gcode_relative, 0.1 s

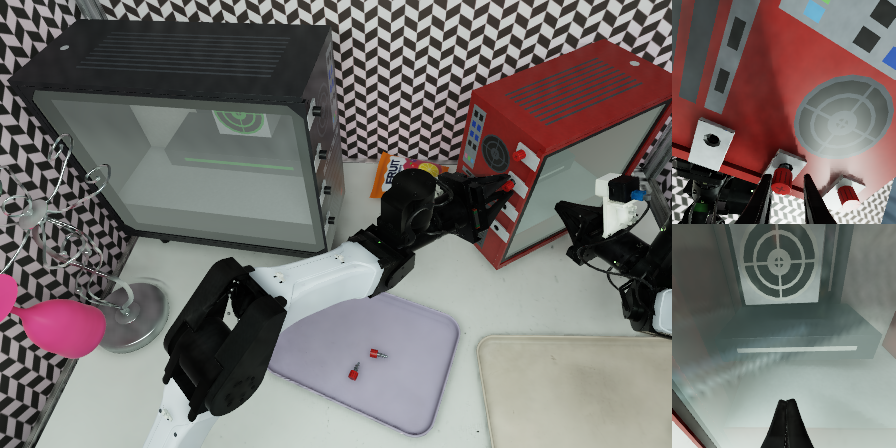R 489 -322 152, 86 51 -11, 51 -86 -2, 0. L 465 -199 233, 50 -87 1, 41 24 88, 23. Camera 2 -2 725, 62 9 -78, 5 -100 -8

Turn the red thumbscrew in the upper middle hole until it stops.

T2 G91 G1 X0.3 Y-0.6 Z-0.5 A0.2 B0.2 C-0.1 S6.8
